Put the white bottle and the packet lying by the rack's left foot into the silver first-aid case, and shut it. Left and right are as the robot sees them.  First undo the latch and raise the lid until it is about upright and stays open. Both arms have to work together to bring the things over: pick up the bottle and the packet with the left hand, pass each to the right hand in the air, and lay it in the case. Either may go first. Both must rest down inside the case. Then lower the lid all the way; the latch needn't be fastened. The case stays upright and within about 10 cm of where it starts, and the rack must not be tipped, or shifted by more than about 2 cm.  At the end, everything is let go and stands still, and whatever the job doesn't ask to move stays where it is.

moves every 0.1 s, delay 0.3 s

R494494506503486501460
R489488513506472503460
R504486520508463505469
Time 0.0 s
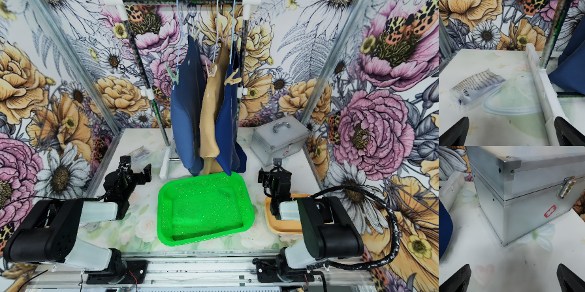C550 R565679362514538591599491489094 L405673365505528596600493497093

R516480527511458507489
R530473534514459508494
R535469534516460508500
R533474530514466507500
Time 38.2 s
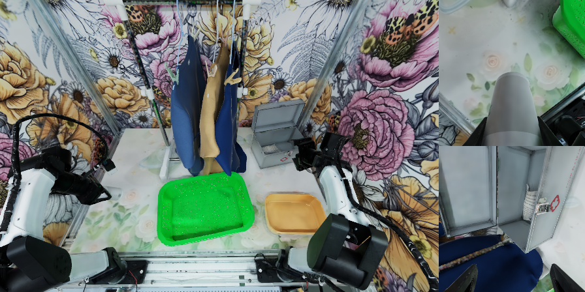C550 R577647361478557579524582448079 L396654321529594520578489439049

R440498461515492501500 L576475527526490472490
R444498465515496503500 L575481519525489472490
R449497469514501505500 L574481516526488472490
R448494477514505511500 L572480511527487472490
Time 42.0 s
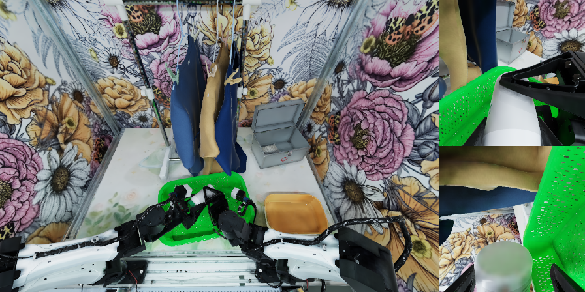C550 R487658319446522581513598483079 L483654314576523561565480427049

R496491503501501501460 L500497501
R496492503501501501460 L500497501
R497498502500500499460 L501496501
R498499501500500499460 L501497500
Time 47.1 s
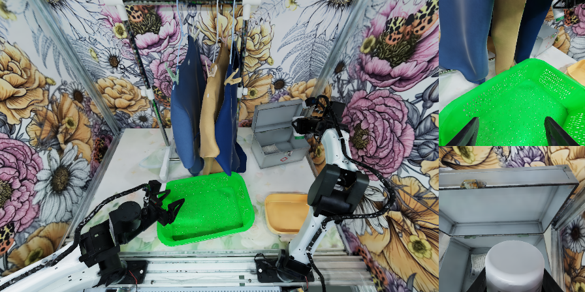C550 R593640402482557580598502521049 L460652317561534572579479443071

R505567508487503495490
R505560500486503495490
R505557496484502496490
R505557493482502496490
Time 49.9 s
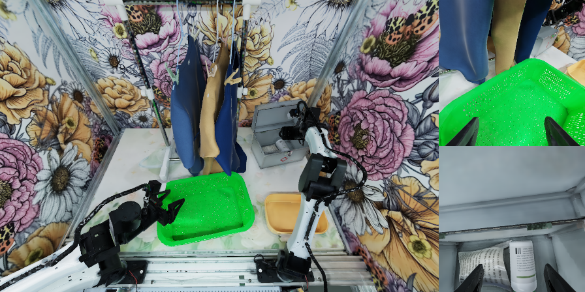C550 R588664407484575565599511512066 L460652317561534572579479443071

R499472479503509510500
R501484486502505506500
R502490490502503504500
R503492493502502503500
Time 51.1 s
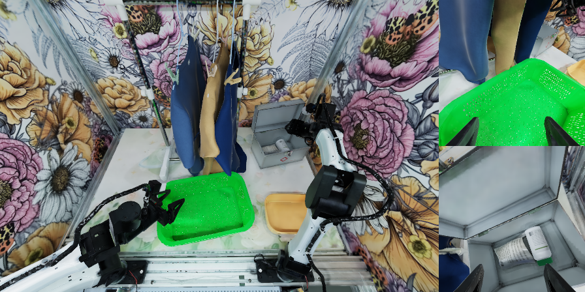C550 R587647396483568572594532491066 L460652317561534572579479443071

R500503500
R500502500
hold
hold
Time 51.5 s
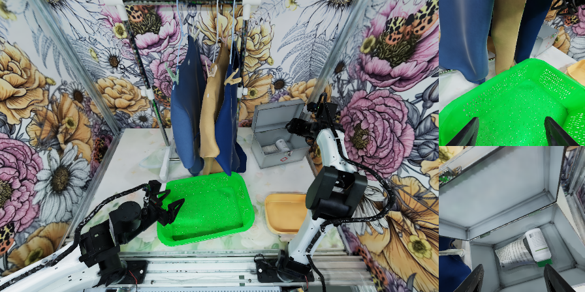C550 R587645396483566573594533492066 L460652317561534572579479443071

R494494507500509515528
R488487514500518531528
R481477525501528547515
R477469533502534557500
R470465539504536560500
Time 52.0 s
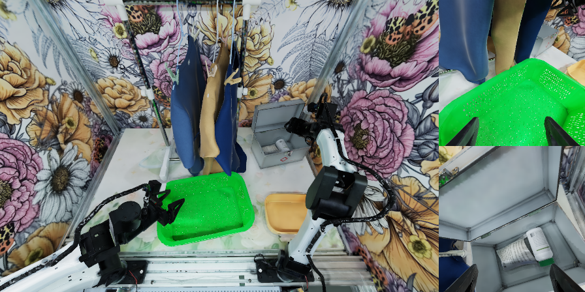C550 R587645396483566573592538487085 L460652317561534572579479443071

R467467542504536561500
R469477541503531554500
R474485541502527546500
R482501546501518528500
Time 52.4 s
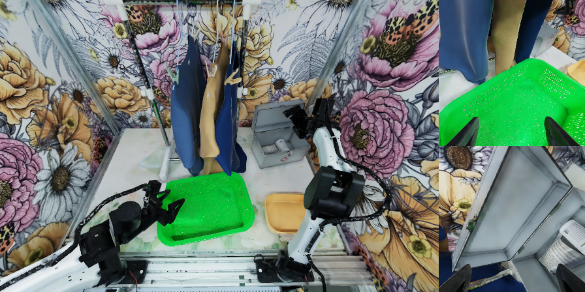C550 R580637402478554581554576464093 L460652317561534572579479443071

R486514550501510513500
R491525549501504503500
R492531545
R494527534502501499500
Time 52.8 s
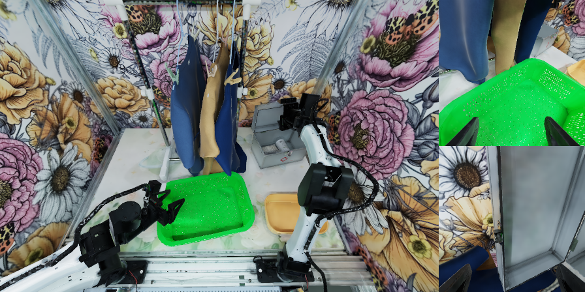C550 R569633413476544587511590458093 L460652317561534572579479443071

R494518527505501499500
R495512520508501500500
R495511519510501501500
R497509512517500504500
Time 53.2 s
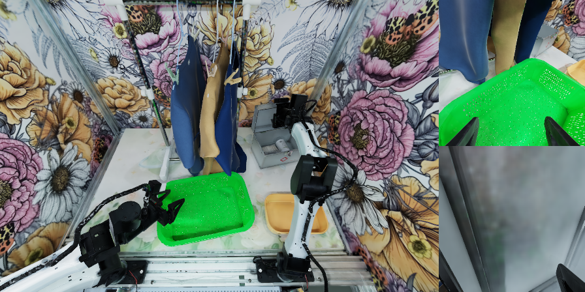C550 R567641424476544587508590457093 L460652317561534572579479443071

R497504507523500505500
R499492493530500506500
R502480479533500507500
R503497474528499507500
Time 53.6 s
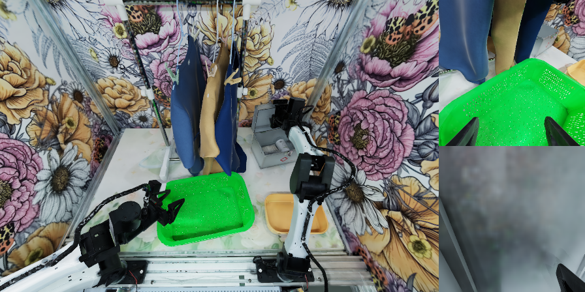C550 R566643427476536590506593465093 L460652317561534572579479443071

R502513472521498506500
R504546461493497502500
R505577450465497498500
R506580435445497495486
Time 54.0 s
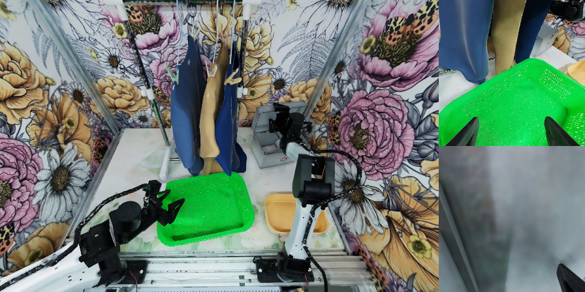C550 R566642422475503597499600497094 L460652317561534572579479443071

R506584424434497492486
R508582419433498491477
R509582414432499490484
R510574421435499490481
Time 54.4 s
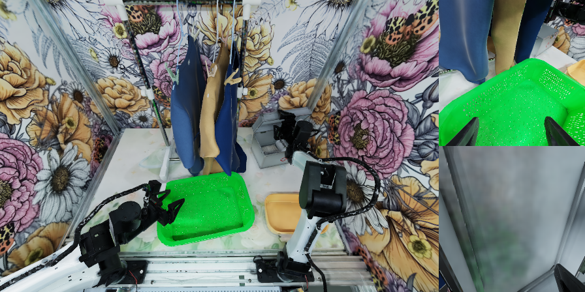C550 R570642408475512596503599488085 L460652317561534572579479443071

R511569427438499489489
R511565438449500490494
R511558448461500491500
R510553460476500494500
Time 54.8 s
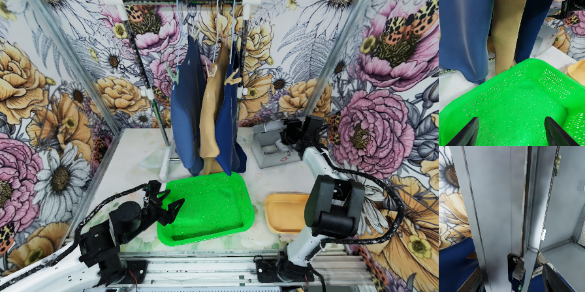C550 R572644395477543587511590458059 L460652317561534572579479443071

R508545470486500497500
R506540475490500498500
R504531482492501498500
R502519487494500498500
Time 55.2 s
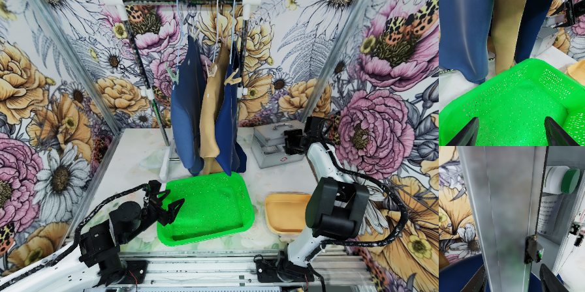C550 R575654384480567571515574434056 L460652317561534572579479443071

R501512488495500498500
R500493490498497498500
R500477490501496497500
R503464479509494496537
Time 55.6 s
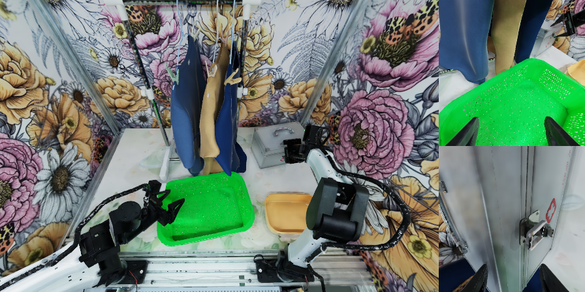C550 R575664377479573565514568428056 L460652317561534572579479443071

R506453469517492495537
R508461459519492495520
R508476457516493495500
R506494467509496496500
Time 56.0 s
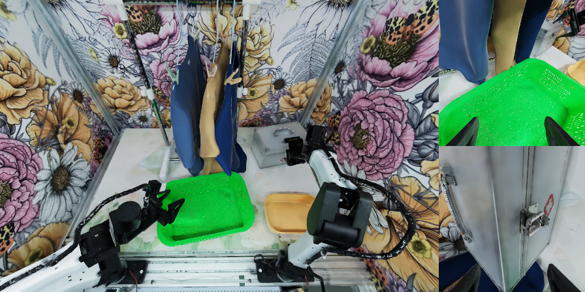C550 R576659373478571567516571431082 L460652317561534572579479443071

R505503476504499498500
R503503488
R502502496
R501501500501498498500
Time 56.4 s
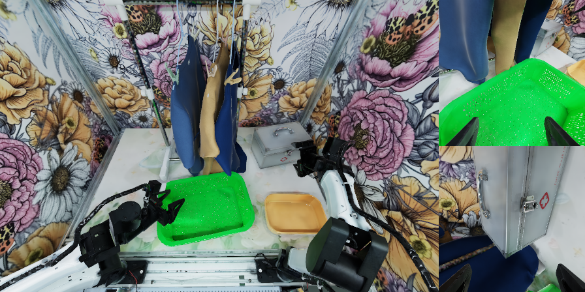C550 R579650359479560577519580443092 L460652317561534572579479443071

R500501501500498498500
hold
R501502501
R501502501
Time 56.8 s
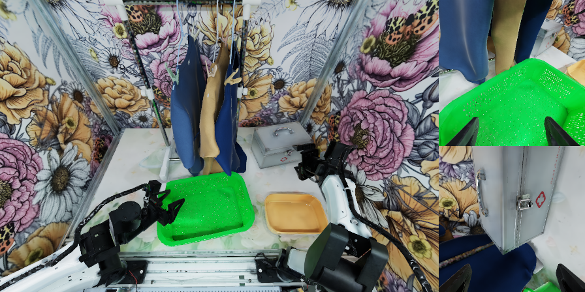C550 R579651357479559578519580444092 L460652317561534572579479443071

R501502501
hold
hold
hold
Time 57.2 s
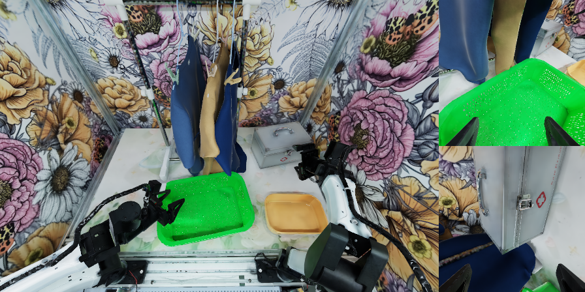C550 R579651357479559578520580444092 L460652317561534572579479443071

hold
hold
hold
hold
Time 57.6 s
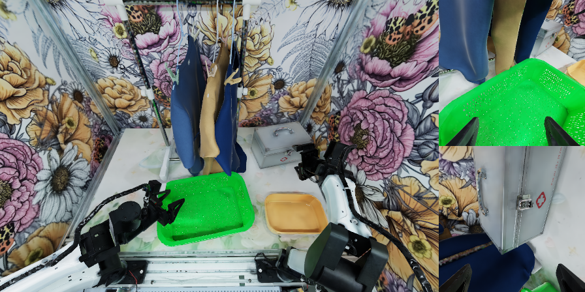C550 R579651357478560577521580444092 L460652317561534572579479443071

hold
hold
R501498500
hold
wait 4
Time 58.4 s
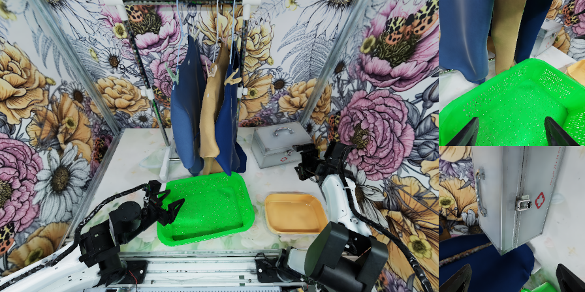C550 R580651357479560577521580444092 L460652317561534572579479443071

hold
hold
hold
hold
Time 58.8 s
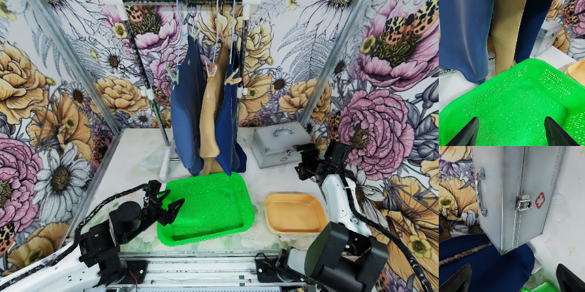C550 R580651357479560577521580444092 L460652317561534572579479443071

done
